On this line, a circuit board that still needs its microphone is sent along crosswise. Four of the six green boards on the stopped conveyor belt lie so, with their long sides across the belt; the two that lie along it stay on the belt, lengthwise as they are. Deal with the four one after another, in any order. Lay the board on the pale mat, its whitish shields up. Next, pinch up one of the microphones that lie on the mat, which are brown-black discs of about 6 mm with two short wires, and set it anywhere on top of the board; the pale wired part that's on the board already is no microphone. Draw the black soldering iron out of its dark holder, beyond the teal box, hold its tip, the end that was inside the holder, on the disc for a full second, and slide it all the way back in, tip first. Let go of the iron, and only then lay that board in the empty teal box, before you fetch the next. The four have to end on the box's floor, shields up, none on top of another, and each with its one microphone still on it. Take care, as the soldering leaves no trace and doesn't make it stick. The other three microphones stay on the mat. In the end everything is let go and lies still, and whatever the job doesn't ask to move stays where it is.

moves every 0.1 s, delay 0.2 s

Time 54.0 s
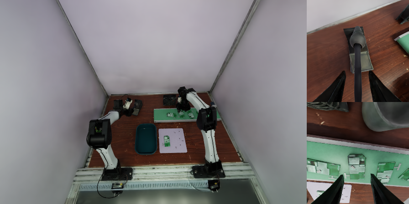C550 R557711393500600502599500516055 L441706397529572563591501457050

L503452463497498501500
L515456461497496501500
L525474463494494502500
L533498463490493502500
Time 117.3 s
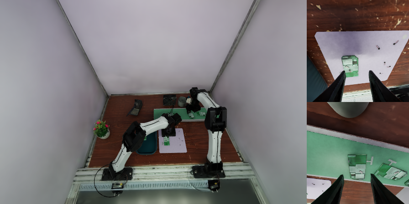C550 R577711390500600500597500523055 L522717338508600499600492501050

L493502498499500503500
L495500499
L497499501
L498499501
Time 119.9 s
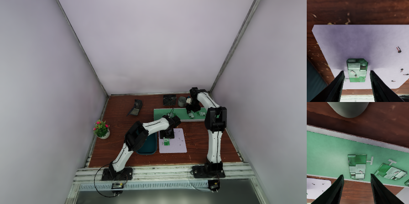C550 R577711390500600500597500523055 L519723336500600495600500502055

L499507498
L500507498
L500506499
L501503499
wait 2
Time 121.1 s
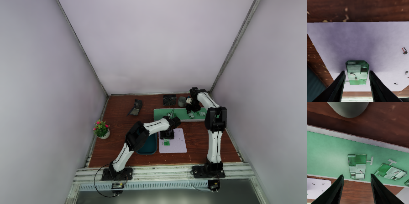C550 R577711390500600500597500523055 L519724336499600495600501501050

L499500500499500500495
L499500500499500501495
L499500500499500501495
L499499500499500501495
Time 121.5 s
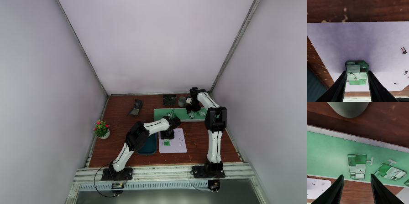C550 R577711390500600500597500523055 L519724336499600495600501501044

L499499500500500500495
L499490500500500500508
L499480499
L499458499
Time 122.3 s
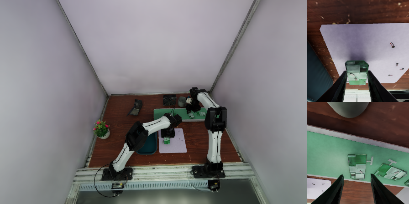C550 R577711390500600500597500523055 L520714337498600494600502500043

L452456488500499499500
L448474489
L463485493
L467489493502500498500
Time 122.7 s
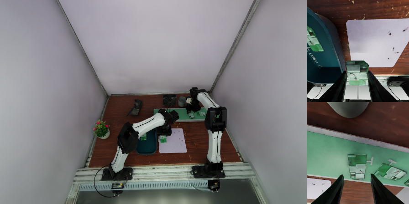C550 R577711390500600500597500523055 L507701332496600492600504501043

L468488494503500496500
L460488493503500495500
L471485499505499494500
L472490499505500494500
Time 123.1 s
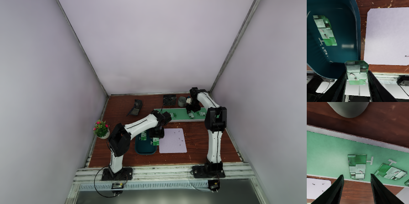C550 R577711390500600500597500523055 L494701328493599489600507501043

L473496498505500494500
L468501496504500496500
L472498498504500495500
L481499501505500495500
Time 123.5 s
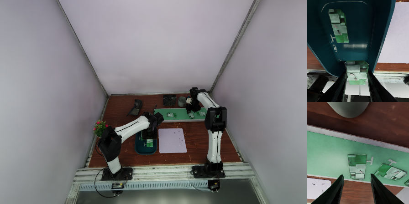C550 R577711390500600500597500523055 L483702325494599488600506502043

L486501502505501495500
L490503502505501495500
L492502503505500495500
L494500504505500495500
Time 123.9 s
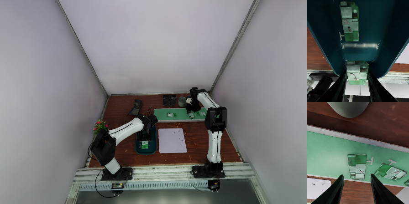C550 R577711390500600500597500523055 L476704323495599488600506501043

L495498504506500495500
L495498504505500496500
L495498503505499496500
L495498504505499496500
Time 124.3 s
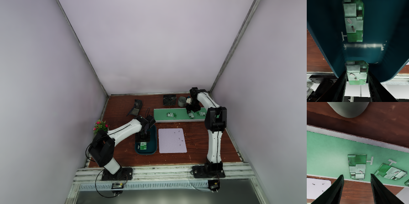C550 R577711390500600500597500523055 L474706323495599488600505501043

L497497504505499496500
L499495504505499496500
L501494505505499496500
L500494504505499497500
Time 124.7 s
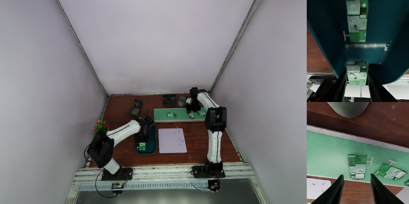C550 R577711390500600500597500523055 L473708323496599489600505501043

L500493504505499497500
L500493504504499497500
L500494504504499497500
L500497503503500498500
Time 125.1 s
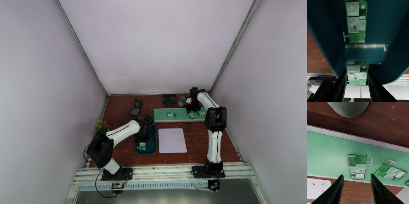C550 R577711390500600500597500523055 L473707323497600491600503501044

hold
hold
hold
hold
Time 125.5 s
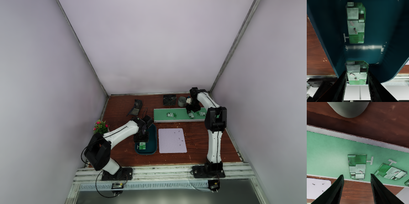C550 R577711390500600500597500523055 L473706324499600493600501502044

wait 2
L499508500
L498516500
L498526500
L499529501
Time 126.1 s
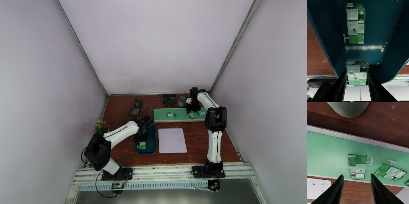C550 R577711390500600500597500523055 L472708323499600493600501501044

L502524503501500500500
L503523504
L503521505
L502520503
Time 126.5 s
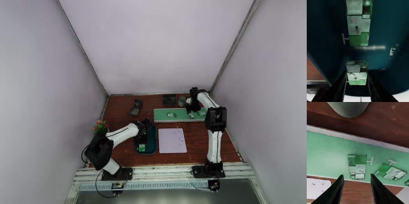C550 R577711390500600500597500523055 L472715323499600494600501501044

L502518502
L502515502
L502514502
L501515501
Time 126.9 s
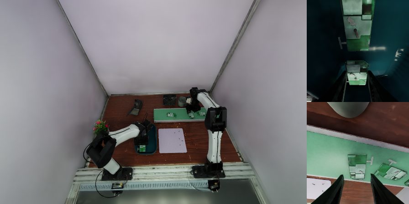C550 R577711390500600500597500523055 L472719323499600495600501501044

L500514500
L500512499
L500510500
L500509500
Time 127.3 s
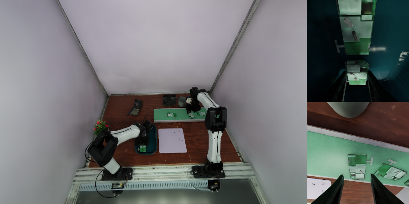C550 R577711390500600500597500523055 L472722324500600495600501501044

L499508499
L498507498
L499506498
L499506498
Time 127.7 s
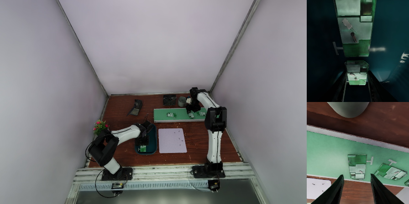C550 R577711390500600500597500523055 L472722324500600495600500501044

L499506498
L499505498
L499502499
hold
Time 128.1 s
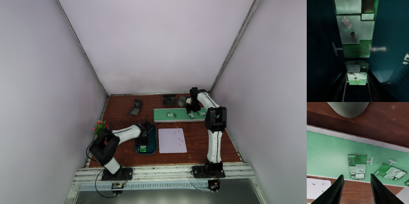C550 R577711390500600500597500523055 L472724324499600494600501501044

hold
hold
L500500500500500500514
hold
R500505500 L500493500500500500496
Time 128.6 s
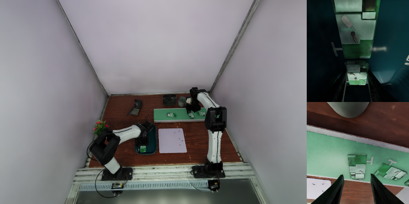C550 R577711390500600500597500523055 L472724324499600494600501501048

R500510499 L500486500500500500491
R500513498 L501471500
R500513499 L503458502
R500509501 L505455503
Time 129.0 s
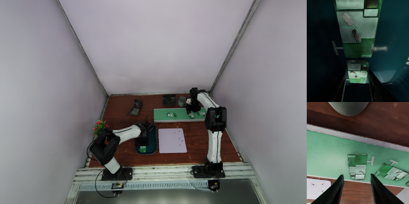C550 R577714389500600499597500523055 L472723323497600492600503501047

R500507502 L504458501
R500506501 L502465497
R500505500 L502470496
R500505500 L502472497
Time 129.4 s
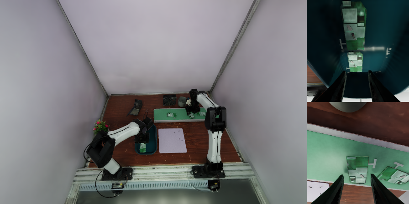C550 R577715390500600500597500523055 L473712325499600494600501501047

R500505499 L503475497
R500505499 L503477497
R500505499 L504479498
R500505498 L504479499
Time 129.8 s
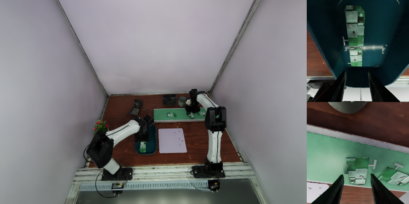C550 R577716390500600500597500523055 L473707325497600492600503501047

R500505499 L505479499
R500504499 L504481499
R500504500 L504485499
R500505499 L503487499
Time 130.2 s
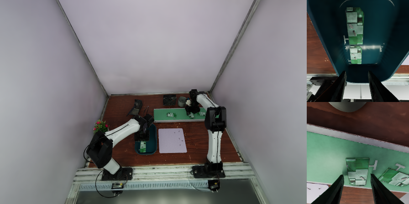C550 R577716390500600500597500523055 L474704325497600492600503501047

R500504499 L503488499502500498500
R500503499 L504488500503500498500
L504488500503500498500
L504490501503499498500
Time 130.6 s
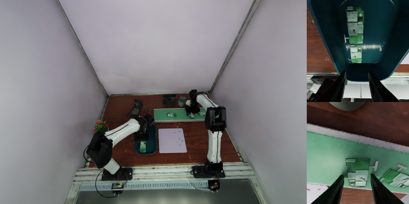C550 R577717389500600500597500523055 L474703325497600492600503501047

L502493500
L500498500
hold
hold
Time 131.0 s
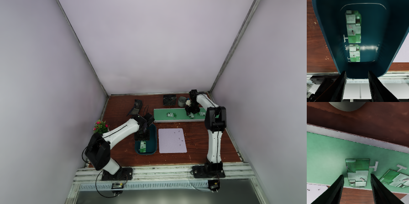C550 R577717390500600500597500523055 L475701325499600494600501502047

hold
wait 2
R500500500500500500495
R500500500500499500495
R500500500500500500495
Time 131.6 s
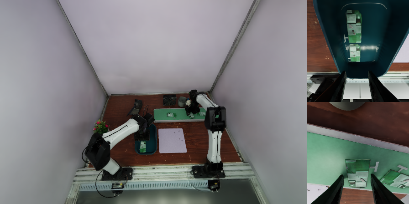C550 R577717389500600500597500523054 L475701325498600494600502502047

R500500500500500500495
R500500500500500500495
R500500500500500500495
R500500500500500500495
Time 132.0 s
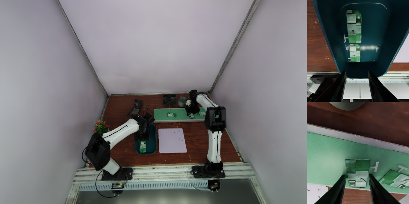C550 R577717389500600500597500523046 L475701325498600494600502502047

R500500500500500500495
R500500500500500500495
R500500500499500500495
R500500500500500500495
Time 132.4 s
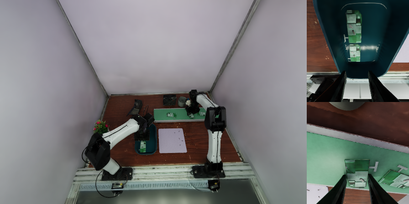C550 R577717389500600500597500523043 L475701325498600494600502502047

R499489499500500500508 L495494509503502499500
R497479499500501500500 L490488518507504498500
R489471492500502500500 L485481528512506497500
R482467485501503500500 L481475537515507496500
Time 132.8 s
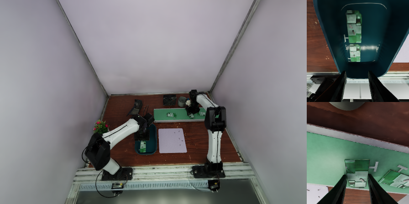C550 R577717389500600499597500523043 L474700326498600495600502501047

R476465477501504500500 L480473540517509496500
R478465481503503500500 L486481531513508497500
R476467479504504500500 L485486531513509498500
R474476476504505500500 L484490534514510498500
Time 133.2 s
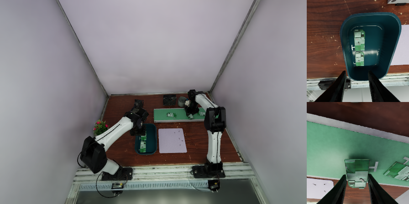C550 R572713384500600497598500522043 L467693336502600509600498497047

R469482470503506500500 L481489542516510497500
R473482480505505500500 L485491535514508497500
R473481483506505501500 L486495535514509497500
R473481482507506501500 L485498537515510497500
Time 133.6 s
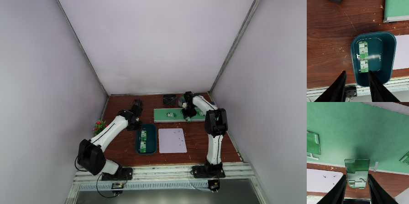C550 R564711374501600494598500520043 L461690345505598520600497491047

R469482477506506501500 L481500543517510496500
R473482482506505501500 L487500535514509497500
R472482483507506501500 L489499537515511496500
R473483481507507501500 L490499540516512495500
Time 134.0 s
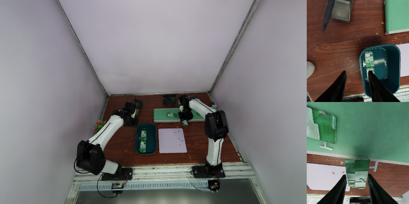C550 R555710367502600494598499518044 L453691355506595531599498487047

R469484476506507501500 L484501545517511495500
R474483482506505502500 L489501537514510496500
R474484482506506502500 L491503539514511496500
R473485480506507502500 L491505541515512495500
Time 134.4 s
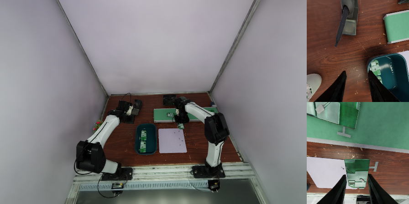C550 R546710359502600496599499515044 L447690365511589544598498480047

R469485475505507502500 L485506546517512495500
R473484480505505502500 L489505537514510496500
R474488481505506502500 L495506536516511496500
R474492480505507502500 L498509537517512495500
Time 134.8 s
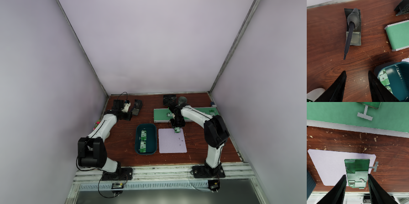C550 R537710351502600496599498513044 L441692375516584552597498474047

R470495475505508502500 L495514540519512495500
R475492481505506503500 L495511533515510496500
R476497484506507503500 L501512529516509496500
R478502486506508503500 L506511527517510496500
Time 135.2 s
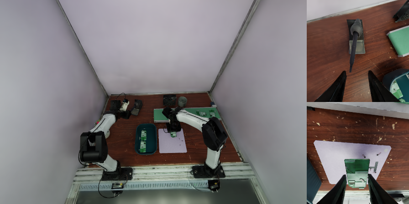C550 R529712342503600496599497510044 L438696383522577560595498468047

R477507485505507503500 L506517525517509496500
R478505487505505503500 L504516521514508497500
R482506493505505503500 L502506517512506497500
R486508496504505502500 L502496513510505498500
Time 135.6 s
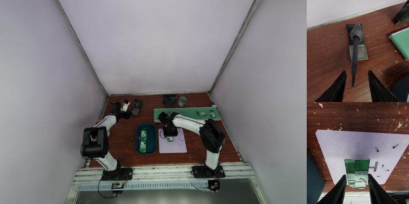C550 R523716336502600497600498506044 L439703388527571565593499462047

R489509496503505502500 L502494510508504498500
R490508497503504501500 L501497507506504498500
R494508498502503501500 L501499505505503499500
R495507501502502501500 L501500504504503499500
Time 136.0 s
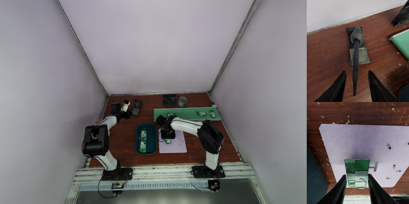C550 R520719334501600499600499503044 L440702390529567569592500461047

R497505501 L501502503503502499500
R498504501 L501503501
R498504501 L500503500
R499504500
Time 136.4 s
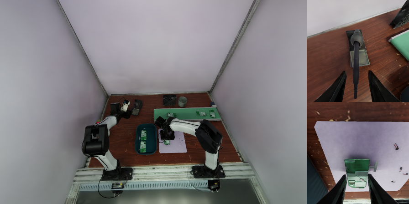C550 R519722334500600499600500502044 L440701391531564570591501459047

R499504500
R499503500
R498502501
hold
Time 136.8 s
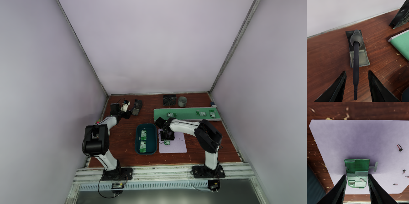C550 R519724334501600499600499502044 L440701392532563571591501458047

hold
R499498500
R499498500
R500498500
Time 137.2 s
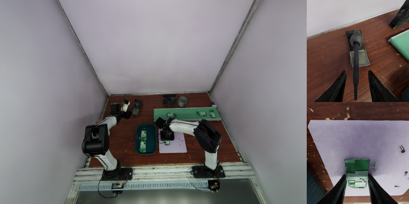C550 R519724334500600499600500502044 L440701392532563571591501458047

R500498500
R500498500
R500497501
R500497501
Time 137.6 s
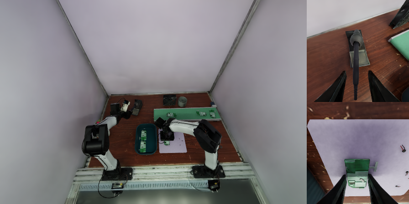C550 R519725334500600499600500501044 L440702392532563571591501458047

R500497502
R500497501
R500497501
R499497501
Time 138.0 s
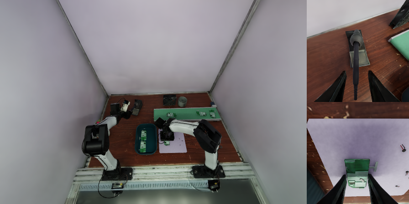C550 R519725334500600500600500501044 L440702392532563571591501458047

R499497501501500500514
R499497501501500500507
R499497501
R499497501
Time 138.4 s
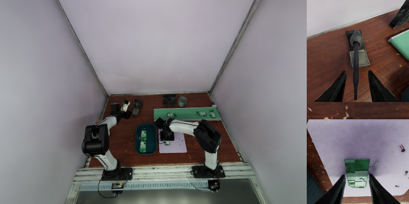C550 R519725334501600500600499501054 L440702392532563571591501458047

R499498501
hold
hold
R501490501
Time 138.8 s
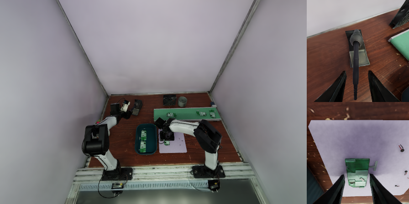C550 R519724334501600500600499501051 L440702391532564570591501458047

R503481501
R517478504501500501500
R530480507502500502500
R535489505
R540500504500499499500
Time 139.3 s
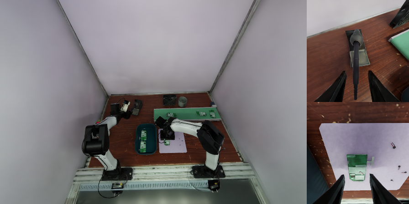C550 R521717335498600503600502500051 L440702391531564570591501458047

R536507503499497499500
R533509503500496500500
R526507504501496501500
R519507506501496502500
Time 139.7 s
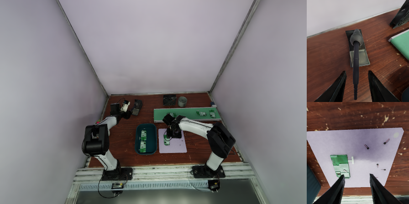C550 R534717336499600503600501498051 L440702391531564570591501458047

R514508505501496502500
R511509505501496501500
R510509503500497501500
R508508503501497501500
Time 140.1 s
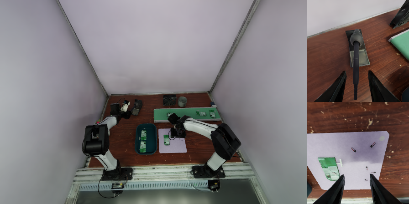C550 R540718337499600504600501499051 L440702391531564570591501458047

R508508503501497502500
R509508503501498502500
R508507503
R505506503
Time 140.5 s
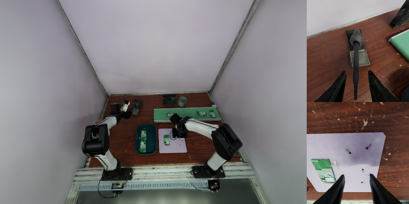C550 R542719338498600505600502500051 L440702391531564570591501458047

R502505501
R500504501
R501504500
R501504500
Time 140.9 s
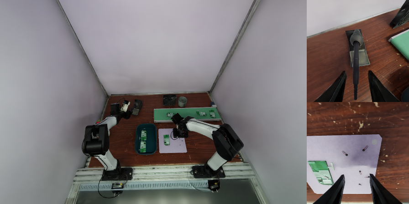C550 R543720338498600505600502500051 L440702391531564570591501458047

R501504500
R500504499
R499502500
hold
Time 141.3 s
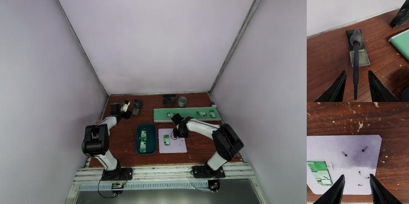C550 R544720339497600505600503501051 L440702391531564570591501458047

hold
hold
hold
R502505499498500499465
